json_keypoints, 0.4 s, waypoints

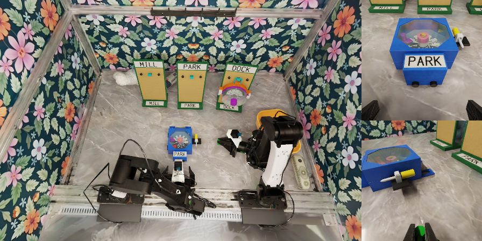R 264 -139 39, 37 90 -23, 92 -38 -3, 11. L 111 57 65, 91 0 -41, 0 -100 -1, 92. Camera -187 37 990, 51 2 -86, 3 -100 0
{"right": {"points": [220.1, -247.0, 66.6, 249.8, -132.7, 39.8, 278.6, -144.7, 38.8]}, "left": {"points": [1.9, 57.1, 114.6, 111.1, 1.5, 64.4, 111.2, 113.3, 65.3]}}

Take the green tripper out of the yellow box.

{"right": {"points": [222.5, -246.7, 59.2, 256.7, -134.1, 33.0, 279.0, -143.6, 32.6]}, "left": {"points": [1.9, 57.0, 114.6, 111.1, 1.2, 64.4, 111.1, 113.4, 65.3]}}
